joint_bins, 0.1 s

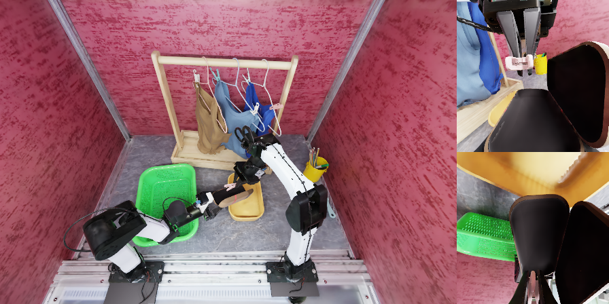R joints 23 107 106 -88 -33 84, 280 -81 211, -21 49 -85, -87 -48 -6, 12. L joints -48 94 19 77 14 8, 238 -16 166, 48 -88 3, -87 -47 -15, 61. Camera -120 -26 899, 64 -3 -77, 0 -100 3

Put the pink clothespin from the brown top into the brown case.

128 128 128 128 128 128 14 128 128 128 128 128 128 132
